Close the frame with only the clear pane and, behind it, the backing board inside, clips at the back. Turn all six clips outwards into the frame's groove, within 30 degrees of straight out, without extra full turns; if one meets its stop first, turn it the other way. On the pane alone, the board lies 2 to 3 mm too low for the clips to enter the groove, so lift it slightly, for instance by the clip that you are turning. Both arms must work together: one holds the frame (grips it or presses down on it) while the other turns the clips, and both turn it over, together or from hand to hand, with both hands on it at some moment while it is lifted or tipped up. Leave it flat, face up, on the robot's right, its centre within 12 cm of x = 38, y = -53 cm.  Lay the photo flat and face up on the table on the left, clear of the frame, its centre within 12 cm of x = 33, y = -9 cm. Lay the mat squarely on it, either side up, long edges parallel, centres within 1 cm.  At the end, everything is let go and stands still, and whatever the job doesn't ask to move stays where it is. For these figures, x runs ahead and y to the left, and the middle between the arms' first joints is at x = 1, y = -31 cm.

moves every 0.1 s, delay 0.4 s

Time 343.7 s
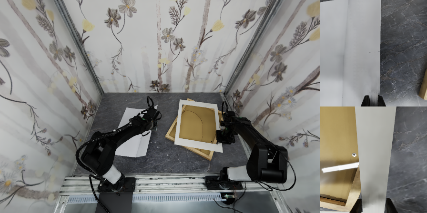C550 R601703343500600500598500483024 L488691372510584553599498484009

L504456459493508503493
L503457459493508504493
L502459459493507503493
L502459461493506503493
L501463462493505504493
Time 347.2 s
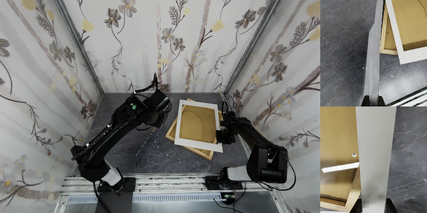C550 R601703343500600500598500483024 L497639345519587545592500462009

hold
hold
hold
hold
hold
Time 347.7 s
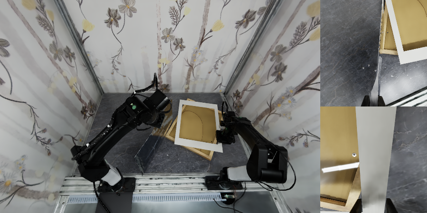C550 R601703343500600500598500483024 L497639345519587545592500462009

hold
hold
hold
hold
hold
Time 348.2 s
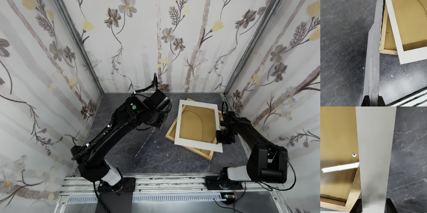C550 R601703343500600500598500483024 L497639345519587545592500462009

hold
hold
hold
hold
hold
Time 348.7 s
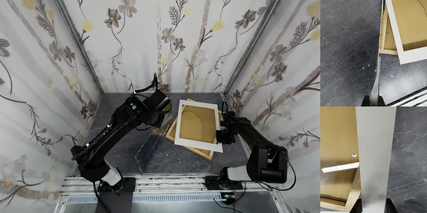C550 R601703343500600500598500483024 L497639345519587545592500462009

hold
hold
hold
hold
hold
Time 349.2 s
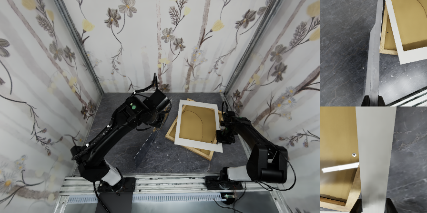C550 R601703343500600500598500483024 L497639345519587545592499462009

hold
hold
hold
hold
hold
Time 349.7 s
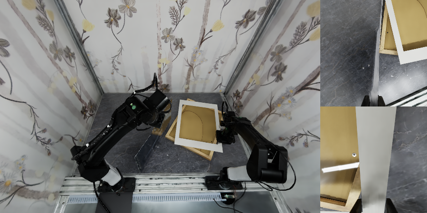C550 R601703343500600500598500483024 L497639345519587545592499462009

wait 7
L498501501
L495503502
L490506504
L485510506
L481515508
L480517510
L479518512
L478518513
L475520514499503499493
L473521515499504497493
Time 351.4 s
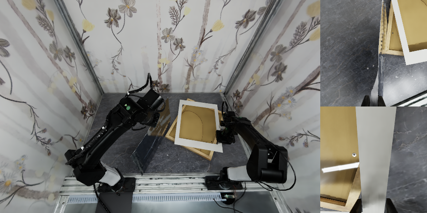C550 R601703343500600500598500483024 L491641347519587547593500463009

L481518512499505497493
L483517512499506496493
L481518514498506495493
L482518512498505495493
L480520513498505495493
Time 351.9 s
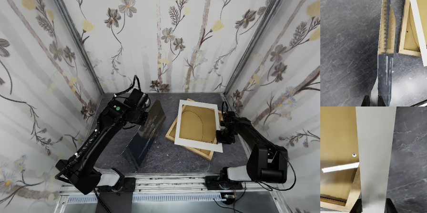C550 R601703343500600500598500483024 L477647352517587546594499467009

L481522513498507494493
L479524514498507493493
L477526515498506493493
L479527515498507492493
L483526514498507492493
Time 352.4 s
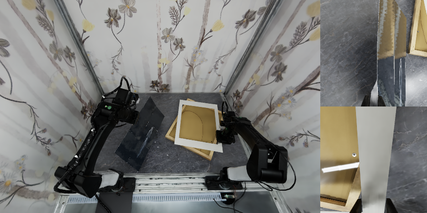C550 R601703343500600500598500483024 L465653357521587545594494467009

L483531515497507492493
L484534515497507492493
L482536515497507491493
L482538514497506491493
L483539513497506491493
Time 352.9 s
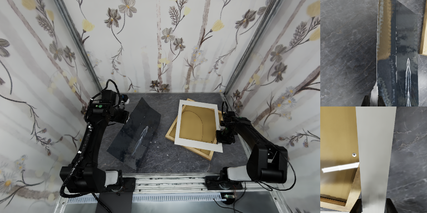C550 R601703343500600500598500483024 L452660362526586544594488468009

L487536511497506491493
L488537510497506491493
L488539509497505490493
L489539507497504490493
L490542507497504489493
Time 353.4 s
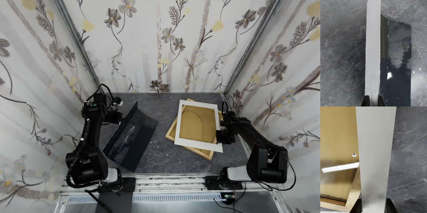C550 R601703343500600500598500483024 L441673368532586540592481467009

L491543506497504489493
L496536504498504490493
L497537503498504490493
L497539503498503490493
L498535502497503490493
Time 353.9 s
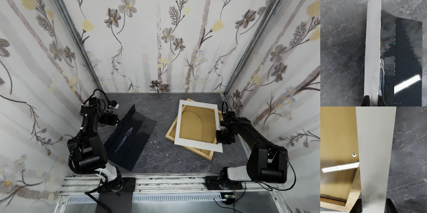C550 R601703343500600500598500483024 L432686372538585537591474466009

L500537499497502490493
L502541498496503492493
L507548496494504491493
L510551492492503490493
L510539490494502491493
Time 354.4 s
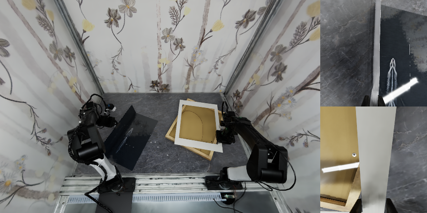C550 R601703343500600500598500483024 L425696375543582538589469466009

L508525494497502492493
L508520495498502493493
L508521494497501492493
L508520493497501492493
L509519492497501492493
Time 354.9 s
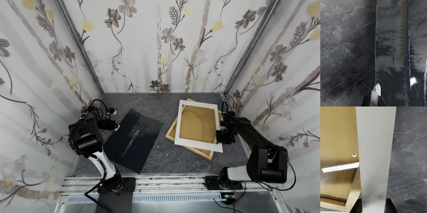C550 R601703343500600500598500483024 L424709376545582535588466466009

L509519490496501492493
L510519490496501492493
L510519490496501491493
L510516489496501491493
L511513489496500492493
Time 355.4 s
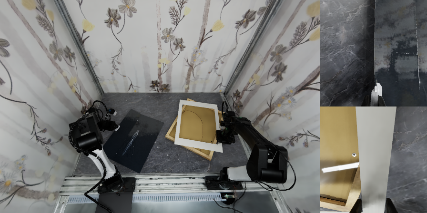C550 R601703343500600500598500483024 L423713378545582535587467464009

L511511489496500492493
L512510489496500492493
L512509489496501492493
L512510488495501492493
L510509489496500493493
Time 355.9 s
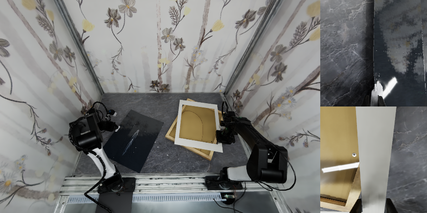C550 R601703343500600500598500483024 L422715378546581535587466464009

L508506491496500495493
L505503494497500497493
L502500498
hold
hold
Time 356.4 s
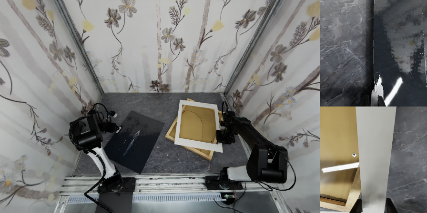C550 R601703343500600500598500483024 L424717376550580534585462465009

hold
L499499502
L499499502
L499499502
L499499502
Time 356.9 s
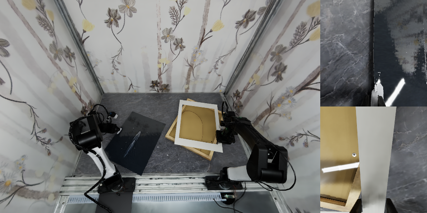C550 R601703343500600500598500483024 L425718375552579532584459466009

L499499502
L499499502
L498499504
L498500506
L498500511
L498501513
L499500512
L501500510
L502500505
L502501502
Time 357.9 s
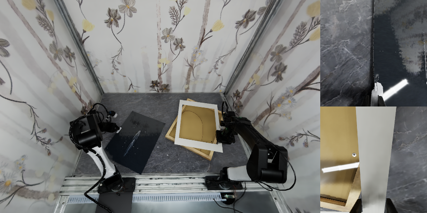C550 R601703343500600500598500483024 L424718377551579533585459465009

L502501500499500500521
L502501500499500500521
L502501500499500500516
L502501500
L502501500
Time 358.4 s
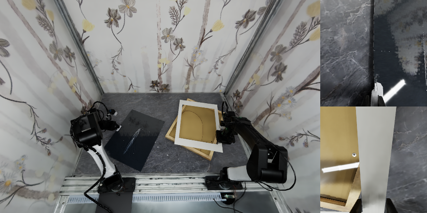C550 R601703343500600500598500483024 L423717380551579533585460465010

hold
L497495498
L492490495
L486476491
L481464488
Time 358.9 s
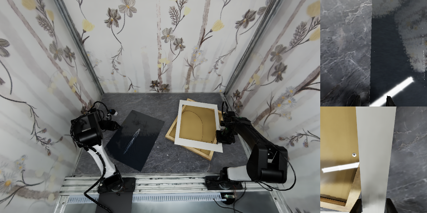C550 R601703343500600500598500483024 L424717380552579533584459466028

L481463486503498503500
L485465484504496505500
L487463476505490509500
L484463468504485513500
L477460463505479516500
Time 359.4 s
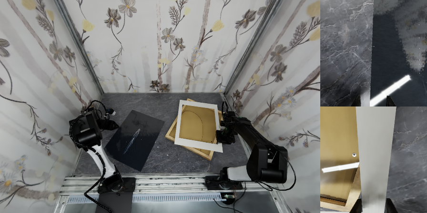C550 R601703343500600500598500483024 L421713379552579531584457468028

L470456465507475519500
L467457465507473520500
L467459465506472520500
L467462466505473519500
L468464465504473518500
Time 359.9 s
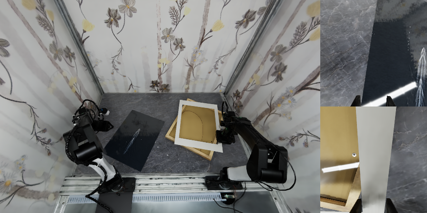C550 R601703343500600500598500483024 L416698368537583543593469479028

L474474471503478514500
L480483475501482511500
L486495484499488506500
L489501490499492504500
L491502493499495503500
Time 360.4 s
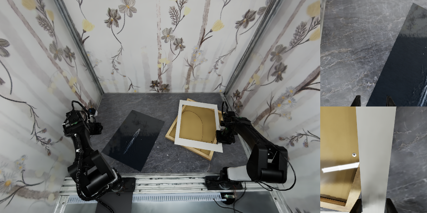C550 R601703343500600500598500483024 L406680356502582557599493507028

L493501495500496503500
L494501496500497503500
L494500497501497503500
L494499498501498503500
L495497499502498503500
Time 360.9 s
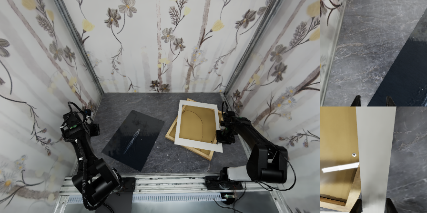C550 R601703343500600500598500483024 L404677351493582556598497517028

L496496502502499503500
L498497502
L498498502
L500499502
hold
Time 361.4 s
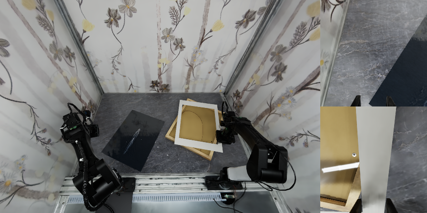C550 R601703343500600500598500483024 L403677350490583555598499520028

hold
hold
R492500499
R484500498500501500500
R471500495500502500500
